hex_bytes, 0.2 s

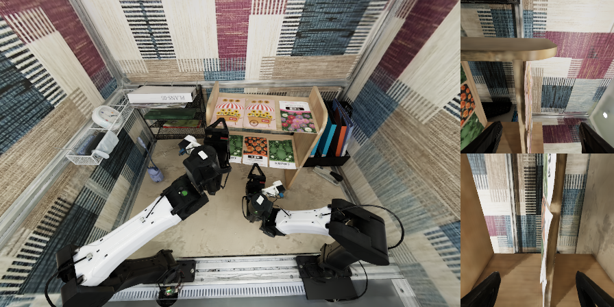R 98 574 362, 11 -1 99, 0 100 1, 79. L -30 352 373, 14 -3 99, -2 -100 -3, 79. Camera 799, -1 78 63, 100 1 0

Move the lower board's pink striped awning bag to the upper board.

8407BF7BC8008008001CD8428537A27EE8087E91B2
